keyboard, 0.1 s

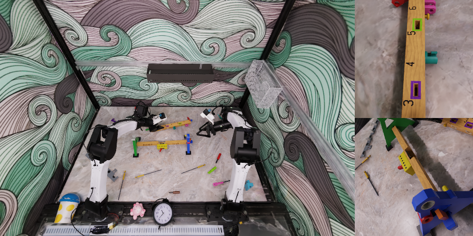R 138 735 529, -89 46 0, 29 55 78, 86. L -102 815 644, 67 63 39, 28 27 -92, 51. Camera 896, 1 76 65, 100 -1 0

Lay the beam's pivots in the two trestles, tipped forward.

L> d1 f3 w1 x1
